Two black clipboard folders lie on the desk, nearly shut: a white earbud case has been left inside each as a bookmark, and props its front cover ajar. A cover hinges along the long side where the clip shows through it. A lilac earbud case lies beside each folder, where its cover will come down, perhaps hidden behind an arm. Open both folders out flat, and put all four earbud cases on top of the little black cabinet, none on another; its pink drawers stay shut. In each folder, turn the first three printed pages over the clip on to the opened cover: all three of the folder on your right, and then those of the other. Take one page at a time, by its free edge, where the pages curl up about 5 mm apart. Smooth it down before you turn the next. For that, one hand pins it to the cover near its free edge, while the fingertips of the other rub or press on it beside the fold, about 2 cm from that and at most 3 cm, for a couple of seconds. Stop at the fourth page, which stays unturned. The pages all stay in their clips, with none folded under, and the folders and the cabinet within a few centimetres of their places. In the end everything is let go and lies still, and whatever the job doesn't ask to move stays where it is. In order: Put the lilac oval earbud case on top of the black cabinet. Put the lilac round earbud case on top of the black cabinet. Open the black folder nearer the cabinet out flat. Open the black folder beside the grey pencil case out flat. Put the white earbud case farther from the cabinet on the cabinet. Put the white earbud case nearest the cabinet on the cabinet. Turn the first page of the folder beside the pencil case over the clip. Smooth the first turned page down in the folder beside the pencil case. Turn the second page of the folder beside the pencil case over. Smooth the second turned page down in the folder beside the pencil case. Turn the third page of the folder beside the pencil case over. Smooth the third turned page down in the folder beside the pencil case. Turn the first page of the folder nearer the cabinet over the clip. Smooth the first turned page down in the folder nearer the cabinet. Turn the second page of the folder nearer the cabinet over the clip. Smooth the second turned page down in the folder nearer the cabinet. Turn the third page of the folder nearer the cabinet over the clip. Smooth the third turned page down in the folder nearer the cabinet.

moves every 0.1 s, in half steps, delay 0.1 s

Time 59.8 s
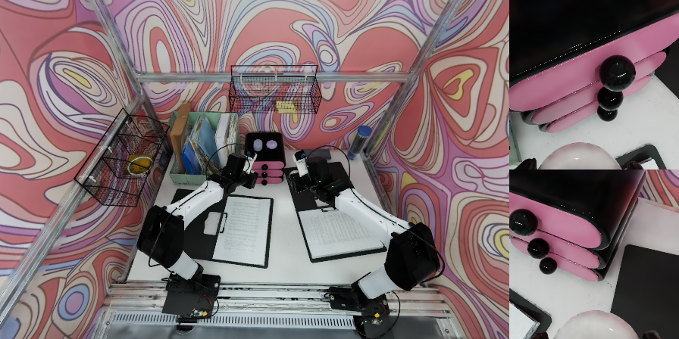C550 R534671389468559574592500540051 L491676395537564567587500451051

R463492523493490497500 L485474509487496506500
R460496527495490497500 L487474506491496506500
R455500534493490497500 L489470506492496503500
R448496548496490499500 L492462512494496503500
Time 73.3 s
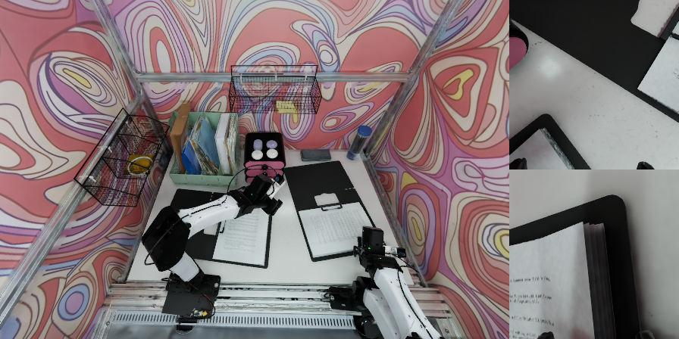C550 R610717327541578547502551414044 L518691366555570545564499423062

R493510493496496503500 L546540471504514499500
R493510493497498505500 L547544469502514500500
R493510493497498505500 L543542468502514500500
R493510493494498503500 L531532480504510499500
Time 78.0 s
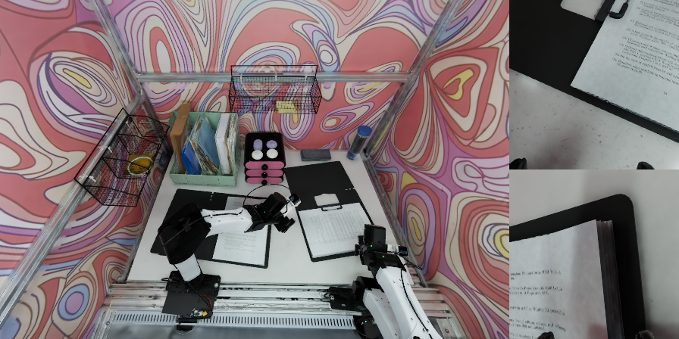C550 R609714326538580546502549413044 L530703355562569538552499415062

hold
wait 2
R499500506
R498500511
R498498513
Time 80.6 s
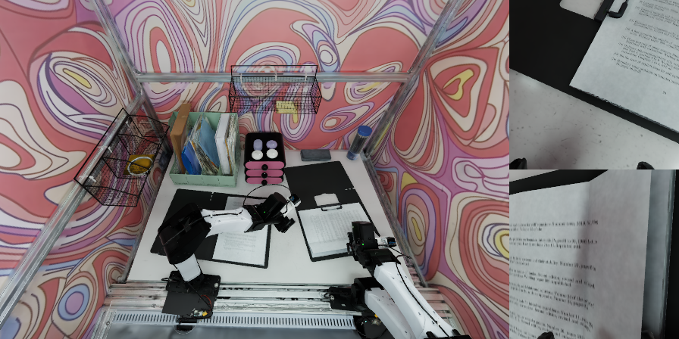C550 R599712332531579553517550415044 L530703355562569538552499415062

R490496502498510500500
R492498499498510500500
R495498497498508500500
R501500492498508498500
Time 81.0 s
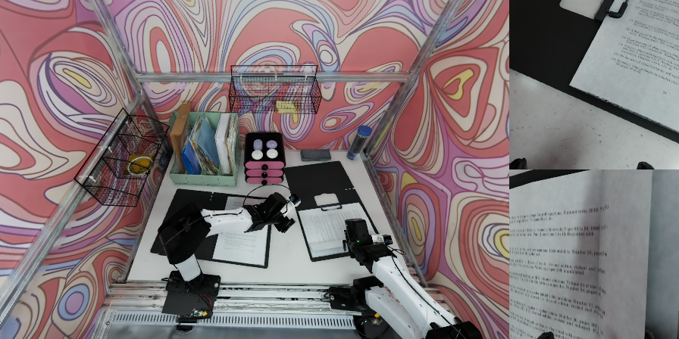C550 R596712333532580551515549414044 L530703355562569538552499415062

R504502491498506498500
R504504491496504499500
R504504491
R504504491
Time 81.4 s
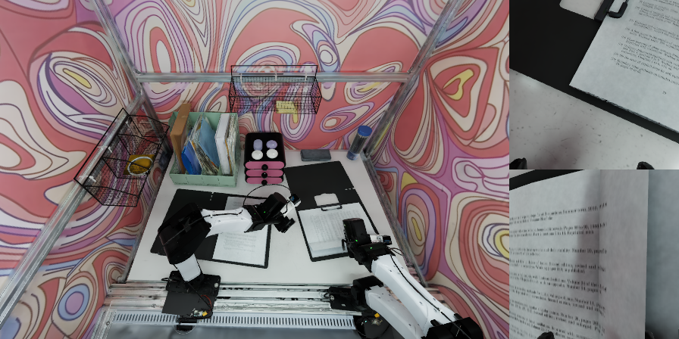C550 R596712333533580551513550414044 L530703355562569538552499415062

R505502493
R503502495
R502502498
R502500498
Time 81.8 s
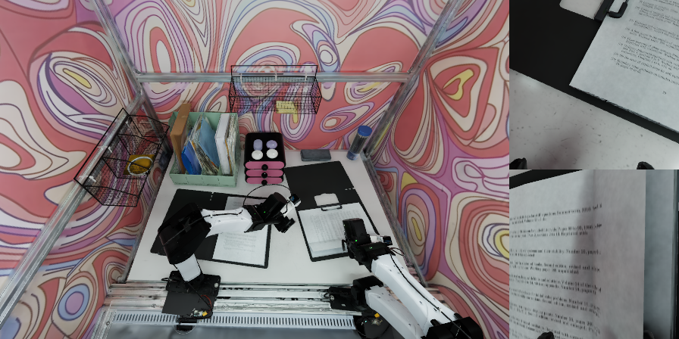C550 R596712333533580550513548413044 L530703355562569538552499415062

hold
hold
hold
hold
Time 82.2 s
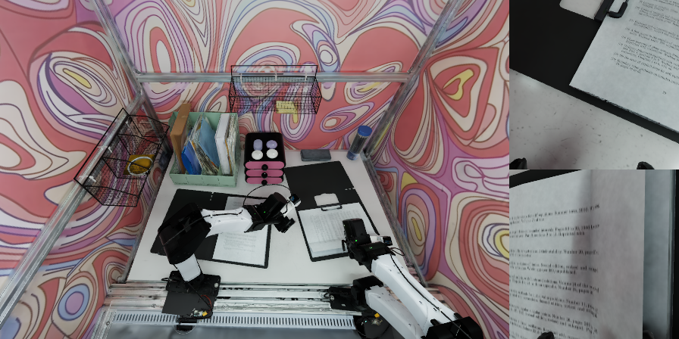C550 R596712332533580549513548413044 L530703355562569538552499415062

R499496504502500500461
R499492504502500500461
R497488509502500500481
R497488507
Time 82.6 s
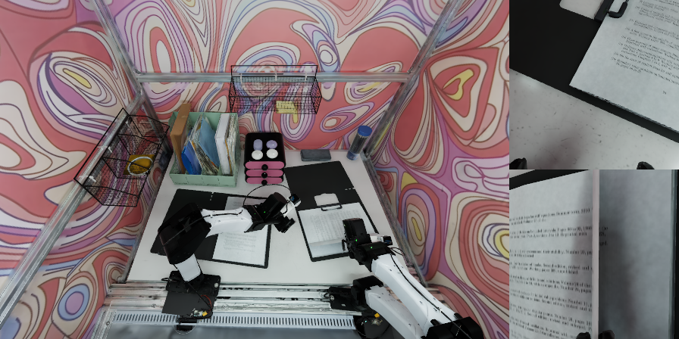C550 R596711333533580550513549414001 L530703355562569538552499415062

R498476511
R497460517498500500500
R495440527496500499500
R494432536
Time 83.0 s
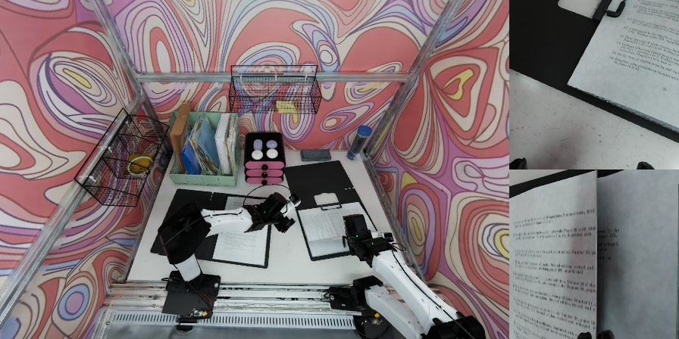C550 R596706335534580549513548413001 L530703355562569538552499415062

R494430546490500500500
R493434550486500499500
R488438569481500497500
R486444580477498498500
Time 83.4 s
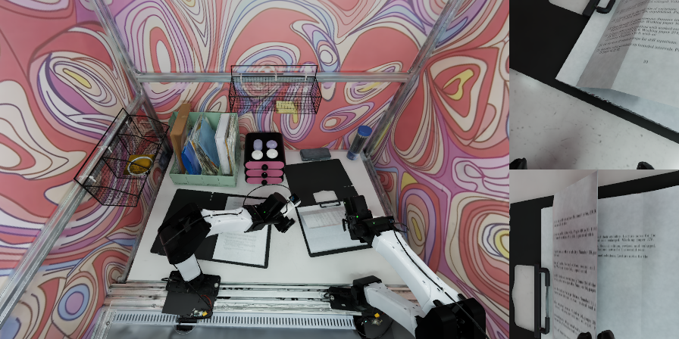C550 R595693344534581547513545412001 L530703355562569538552499415062

R486464580475498498500
R487480573473498499500
R489494563471498499500
R492506536476498500500
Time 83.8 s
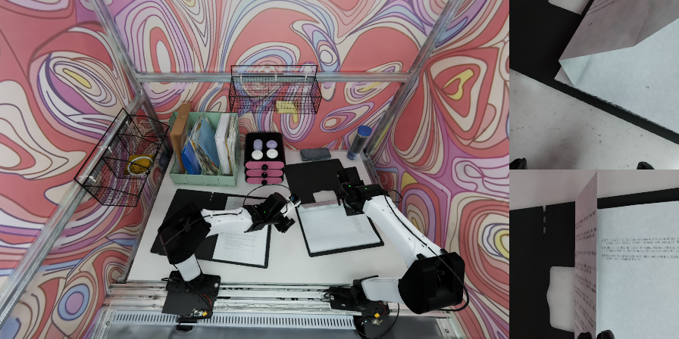C550 R592683363537585539513537408001 L530703355562569538552499415062

R490514536476496500500
R490520536473496499500
R488522549473496499500
R489524543476496500500
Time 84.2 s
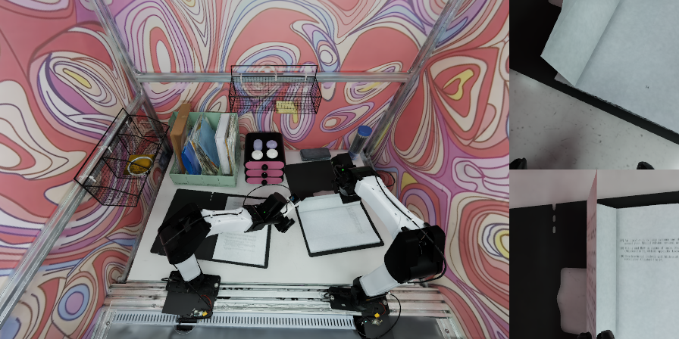C550 R591682371538586533513531406001 L530703355562569538552499415062

R492522522480496502500
R494522511480496502500
R494524509482496501500
R494526511482498501500
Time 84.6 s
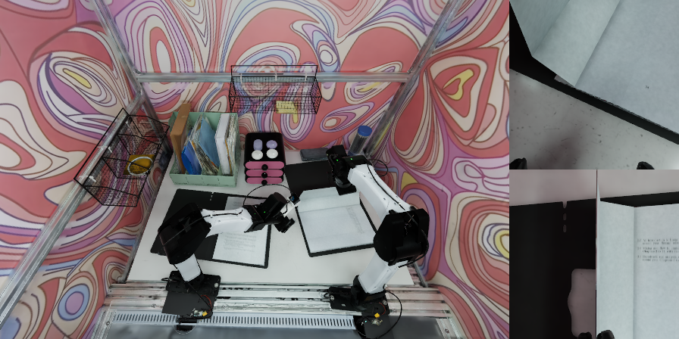C550 R590683377538588529514526404001 L530703355562569538552499415062

R494528509482498501500
R493526507484498503500
R493524505484498503500
R495524505486498502500
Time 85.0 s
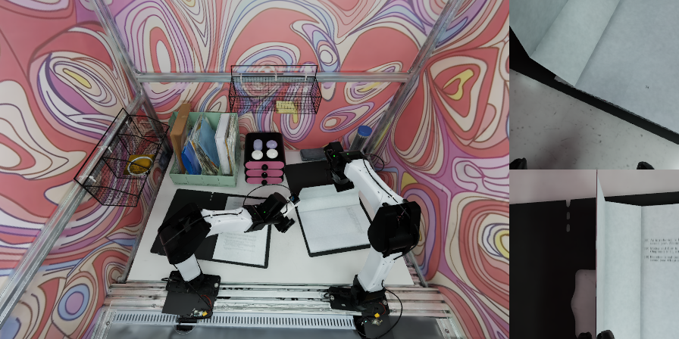C550 R589684381539588526514522403001 L530703355562569538552499415062

R495524505486496502500
R496524499486496502500
R495522493488496502500
R496522491489498504500
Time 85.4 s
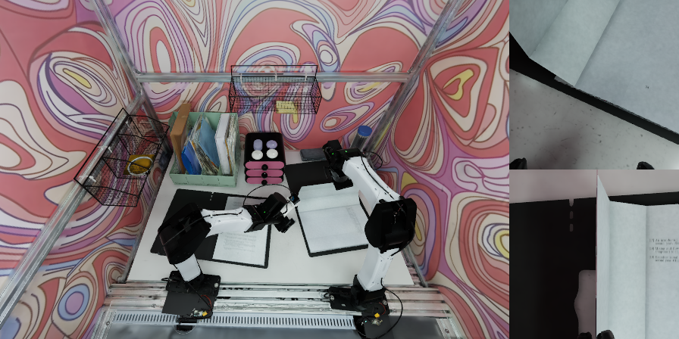C550 R589684383539589524514521403001 L530703355562569538552499415062

R496522491489498504500
R496522491489498504500
R495520493491498504500
R495514495494498501500
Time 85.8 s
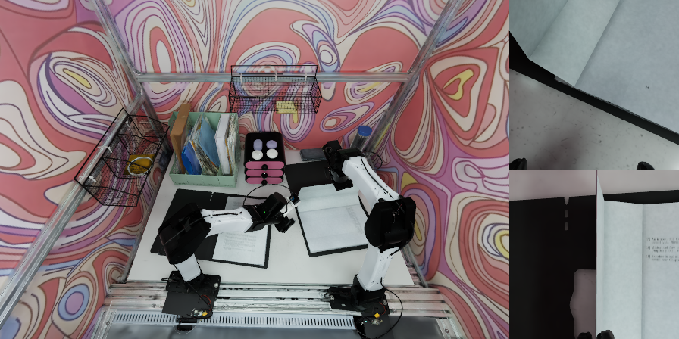C550 R589686382539590521514517402001 L530703355562569538552499415062

R495506497
R496502499
hold
R496512521500500502540 L502500500500502500460
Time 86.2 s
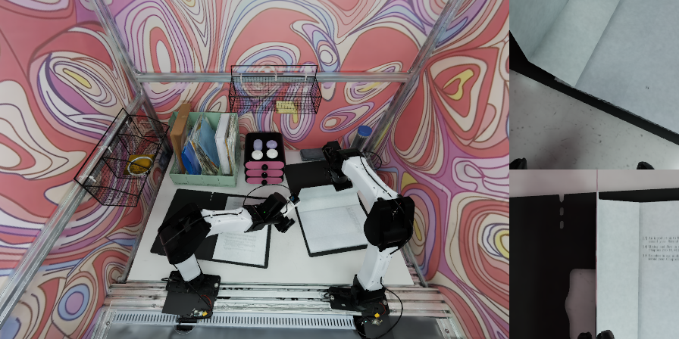C550 R589687382538590521514516402001 L530703355562569538552499415062

R494520544502500502540 L500500500500502500460
R492528568506500501524 L502500500500502500462
R490530581510500500500 L500500500500500500482
R491524585512502500500 L500500500500500500492
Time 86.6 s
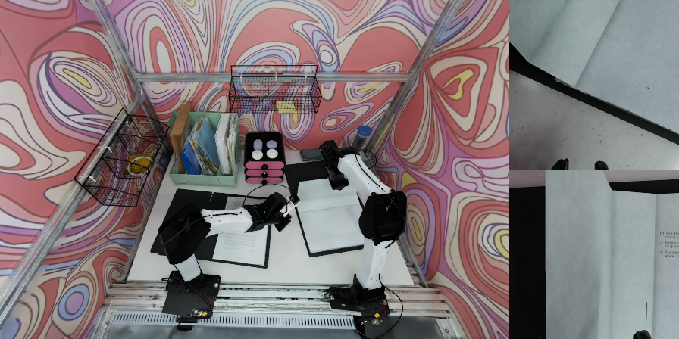C550 R587691388537591520515515402042 L530703355562569538552500415009

R492522591514502500500
R492522593514502500500
R494524589514502500500
R495530584514502500500
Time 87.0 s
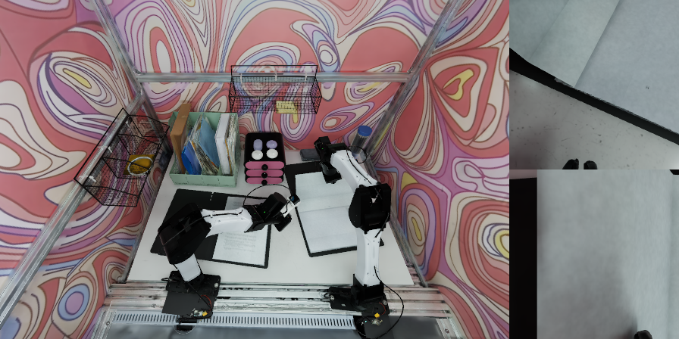C550 R585698403536590524515520403042 L530703355562569538552500415003

R496532582516504499500
R499528571516504499500
R499538563518504499500 L519504515
R502548557520504500500 L537506528
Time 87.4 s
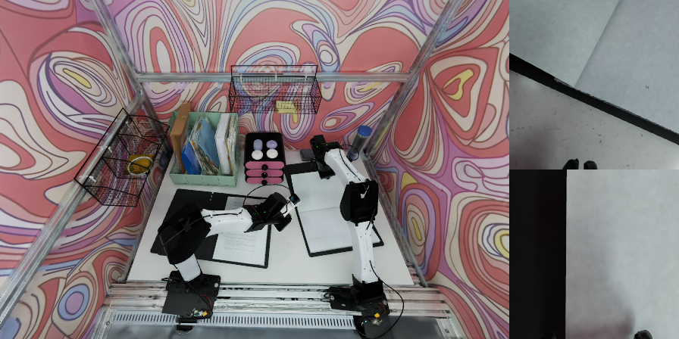C550 R583704412535589527515523404042 L530703355562569537552500415003

R505550540516504499500 L559506544502498498500
R506556523510504498500 L573496556503496495500
R508552513504504497500 L573490558503496495500
R508542509 L575492558503494495500
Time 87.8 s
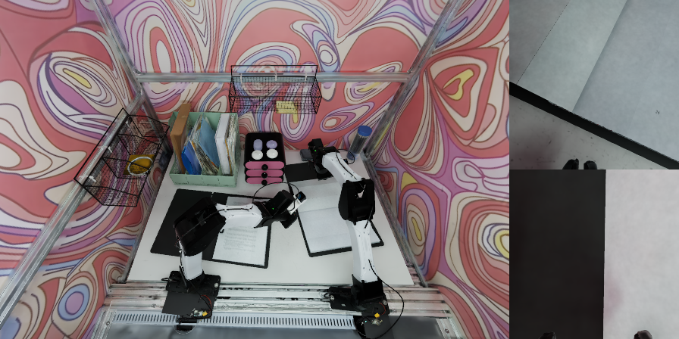C550 R583711416535589530515527405042 L539707361561570537552500414003

R507534507506504497500 L571498556501494496500
R509530503506504497500 L564504553500494498500
R508528501506504497500 L548520542500494498500
R508522499504504497500 L532530529
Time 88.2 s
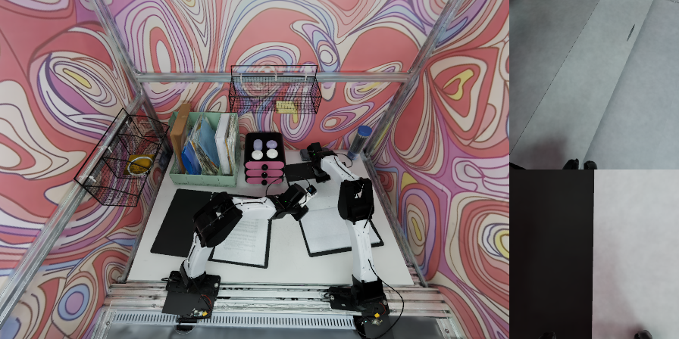C550 R583717415535589530515527405042 L550708369562569538552500415003

R509516503506504499500 L520534521
R508516501 L518518519501494496500
R506516499 L520502519503496491500
R506516499 L520492519504496489500
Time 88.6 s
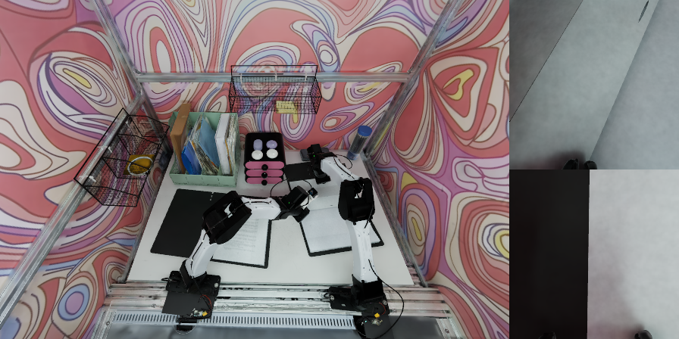C550 R583718415536588531515528405042 L551717370558573537553500415003

R506516499 L520492519506496489500
R506516499 L517500517504496491500
R506516499 L515500516503496491500
R506518497 L511504514503496493500
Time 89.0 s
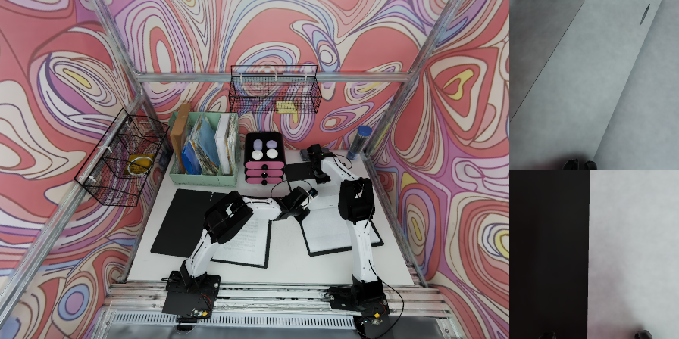C550 R583718416536588531515528405042 L553717371560571538553500415003

R506518497 L508510513501496494500
R506516497 L508516509501496496500
R503518495 L505516507
R503518493 L503516506
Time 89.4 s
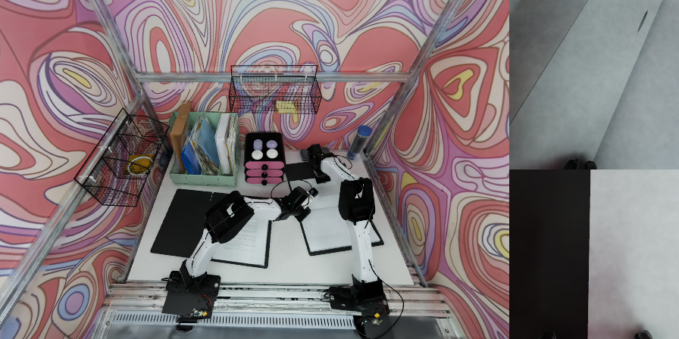C550 R583718416536587533514529406042 L554717372561569539553500415003

R503518493 L499516506
R503518491 L499518506
R501518492 L497516505
R500518490 L496516501
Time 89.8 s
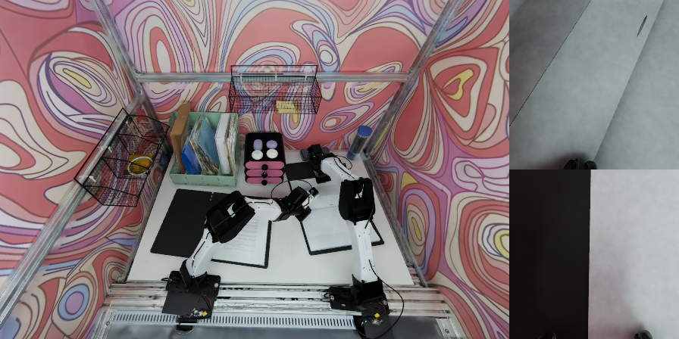C550 R584718417537587534514531406042 L555717372562568540554500416003

R498518490 L496516499
R498518490 L496516499
R498518490 L494516499
R498518490 L494516499
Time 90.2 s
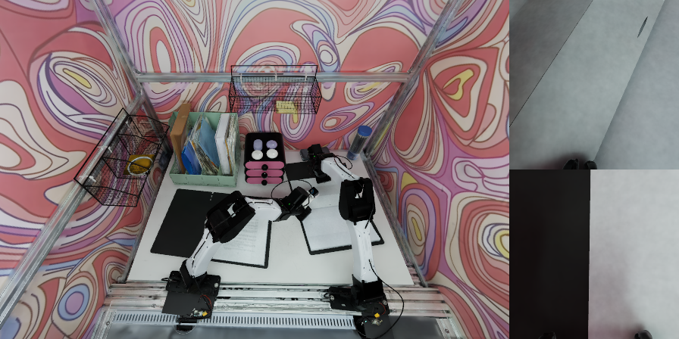C550 R584718417537586534514531406042 L555717373562567540554500416003

R498518488 L493516497
R498518488 L493516497
R498518488 L500502498
R498518488 L504488499
R498518488 L504484511
R498518488 L500482524
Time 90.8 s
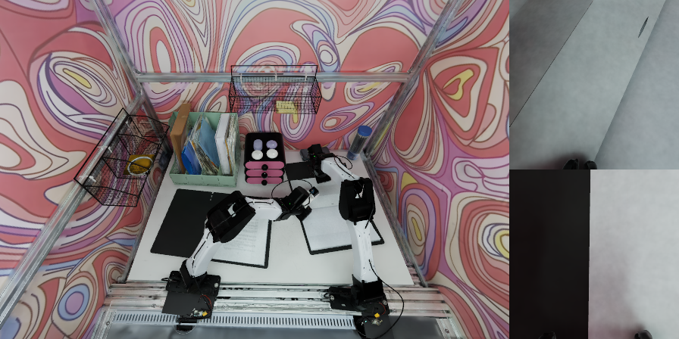C550 R584718417537586534514531406042 L555717373561568540554500416003

R498518488 L498490523
R498518488494500501500 L491498520
R498518486494500501500 L487508517
R498518486494500501500 L484514515
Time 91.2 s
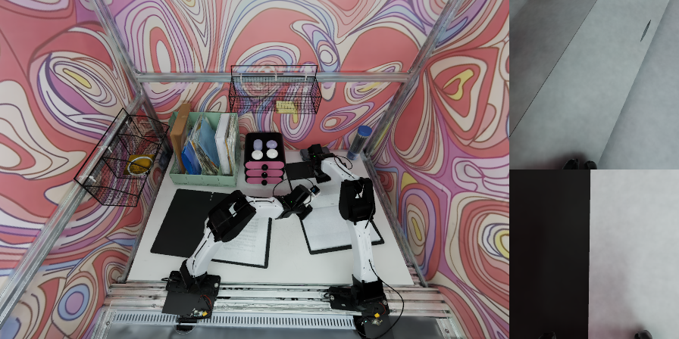C550 R584718417537586535514532406042 L556717374561569539554499416003

R498518486494500503500 L486514513
R497518482492500503500 L485514509
R496518480492500501500 L485514505
R496518478490500502500 L484516503
